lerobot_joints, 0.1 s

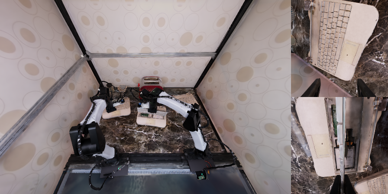R joints 48 126 123 -82 9 -29, 314 9 149, 15 -4 -99, 96 -23 16, 4. L joints 5 91 72 -49 -1 79, 365 347 156, 39 4 -92, -87 -31 -38, 60. Camera -74 93 799, 64 -4 -77, -6 -100 0
{"right_j1.pos": 47.9, "right_j2.pos": 126.1, "right_j3.pos": 123.0, "right_j4.pos": -82.2, "right_j5.pos": 8.9, "right_j6.pos": -28.7, "right_grip.pos": 4, "left_j1.pos": 5.5, "left_j2.pos": 90.5, "left_j3.pos": 72.2, "left_j4.pos": -48.8, "left_j5.pos": -0.6, "left_j6.pos": 78.6, "left_grip.pos": 63}

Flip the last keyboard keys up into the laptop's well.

{"right_j1.pos": 47.1, "right_j2.pos": 130.1, "right_j3.pos": 126.4, "right_j4.pos": -85.6, "right_j5.pos": 3.7, "right_j6.pos": -31.2, "right_grip.pos": 0, "left_j1.pos": 5.5, "left_j2.pos": 90.5, "left_j3.pos": 72.2, "left_j4.pos": -48.8, "left_j5.pos": -0.6, "left_j6.pos": 78.6, "left_grip.pos": 63}
